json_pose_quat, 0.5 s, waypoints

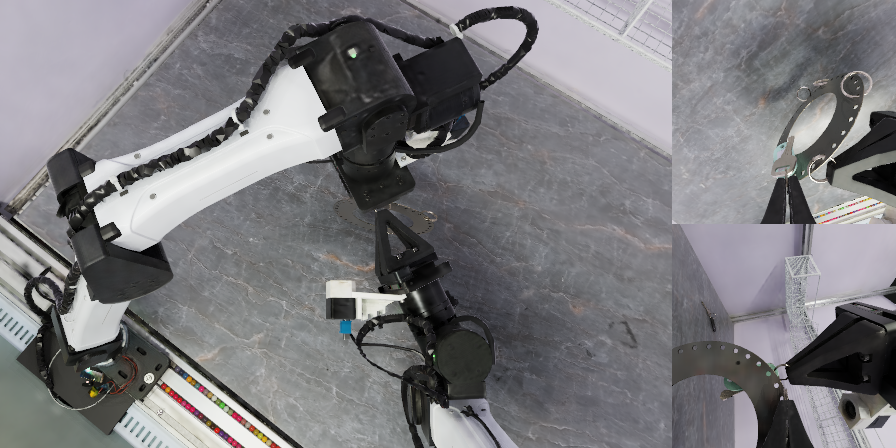R 346 59 170, 48 86 17, 5 -22 98, 2. L 366 100 194, 7 -4 -100, -49 -87 0, 2. Camera 169 7 769, 22 16 -96, 58 -81 0
{"right": {"position": [0.346, 0.059, 0.170], "rotation": [0.137, 0.206, 0.611, 0.752], "gripper": 0.002}, "left": {"position": [0.366, 0.100, 0.194], "rotation": [0.010, 0.967, -0.251, 0.040], "gripper": 0.002}}

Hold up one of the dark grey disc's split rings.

{"right": {"gripper": 0.000}, "left": {"position": [0.361, 0.097, 0.193], "rotation": [0.012, 0.967, -0.251, 0.035], "gripper": 0.000}}
